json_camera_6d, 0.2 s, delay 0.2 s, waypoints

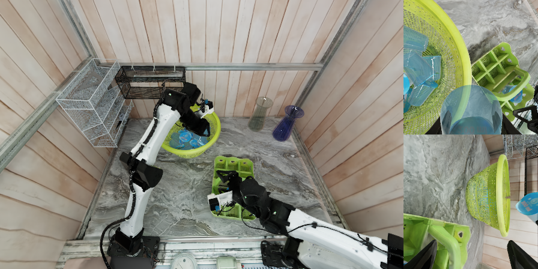R 76 192 660, -59 -24 77, -11 -92 -37, 83. L 9 -8 712, 48 46 74, 69 32 -65, 47. Camera 799, 0 -64 -77
{"right": {"position": [0.076, 0.192, 0.660], "rotation": [-0.799, 0.299, -0.522, -0.105, -0.924, -0.368], "gripper": 0.083}, "left": {"position": [0.009, -0.008, 0.712], "rotation": [0.539, -0.826, 0.164, 0.689, 0.321, -0.650], "gripper": 0.047}}

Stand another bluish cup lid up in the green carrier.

{"right": {"position": [0.070, 0.143, 0.627], "rotation": [-0.728, 0.106, -0.677, 0.318, -0.823, -0.471], "gripper": 0.088}, "left": {"position": [0.031, 0.002, 0.685], "rotation": [0.226, -0.888, 0.400, 0.845, -0.026, -0.535], "gripper": 0.003}}
